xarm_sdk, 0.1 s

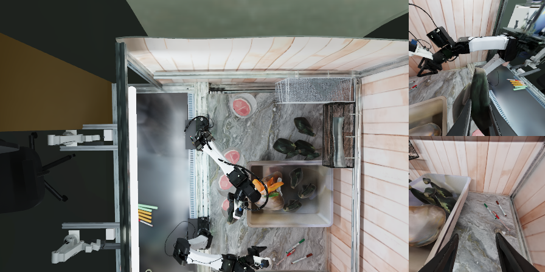R 339 -337 260, 88 16 -44, 17 -99 -1, 60. L 151 -77 398, -36 -88 -32, -93 35 11, 24. Camera 44 358 2020, -1 -3 -100, 100 -2 -1
right.set_servo_cartesian([339.3, -336.6, 259.6, -179.0, -63.7, 9.0])
right.set_gripper_position(538)
left.set_servo_cartesian([150.6, -76.6, 397.5, 161.3, -70.5, -92.9])
left.set_gripper_position(213)

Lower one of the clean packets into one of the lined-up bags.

right.set_servo_cartesian([339.3, -336.6, 259.6, -179.0, -63.8, 9.0])
left.set_servo_cartesian([149.9, -72.6, 385.6, 162.8, -70.7, -93.9])
left.set_gripper_position(0)
